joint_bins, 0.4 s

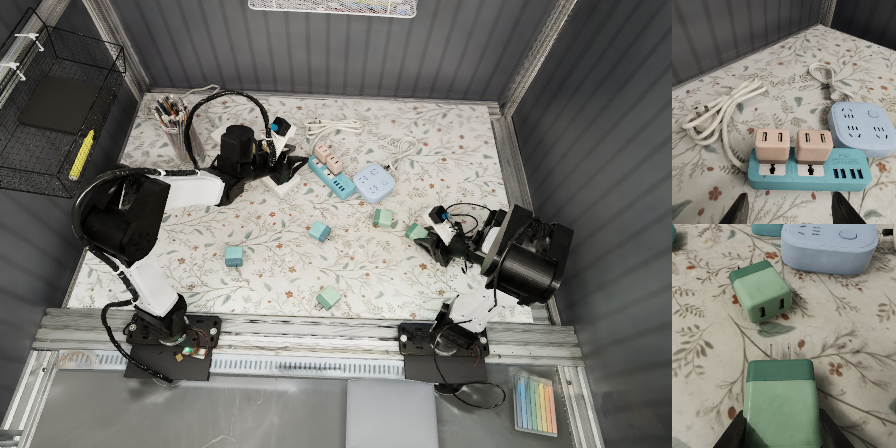R joints -28 91 24 -9 -56 -73, 257 -278 21, 49 68 -54, 81 -59 -1, 39. L joints -23 100 50 26 24 8, 413 51 138, 60 -70 -38, -75 -66 4, 49. Camera -190 -47 900, 47 0 -88, 3 -100 2

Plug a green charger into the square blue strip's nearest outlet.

157 93 166 63 159 134 75 128 128 128 128 128 128 129
